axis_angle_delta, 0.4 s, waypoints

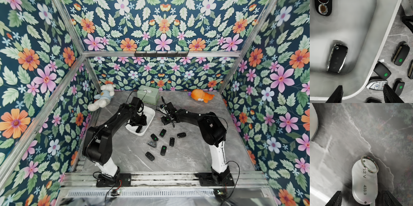R 416 -25 18, 40 25 -88, 53 -85 1, 54. L 320 150 115, 15 -28 -95, -11 -96 27, 56. Camera -122 67 896, 63 -1 -78, -1 -100 0

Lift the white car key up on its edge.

right position: 0.1 -0.3 0.0; rotation: 0.91 -0.33 0.26 0.4; gripper: 5.4
left position: -1.9 -3.5 4.3; rotation: -0.82 0.01 0.57 42.3; gripper: 5.7
